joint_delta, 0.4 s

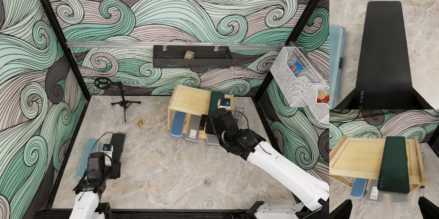R joints 38 75 69 -33 34 30, 345 -153 283, 85 -5 -52, -10 -99 -7, 95. L joints 4 41 16 -23 3 5, 231 309 75, 67 -1 -74, -4 -100 -2, 69. Camera -121 67 899, 64 -1 -76, 0 -100 1

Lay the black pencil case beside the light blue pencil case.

R514628738173501652500 L696627381765652631459
